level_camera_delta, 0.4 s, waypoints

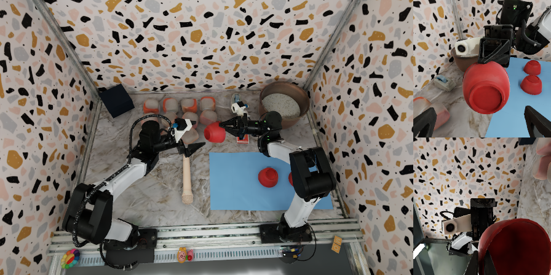R 66 730 461, -100 -5 4, -6 100 0, 7. L -28 735 427, 91 15 38, 38 4 -92, 93. Camera 978, 1 87 49, 100 -1 0

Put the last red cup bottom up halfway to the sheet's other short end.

R500500500500500499494 L523515504490499513501
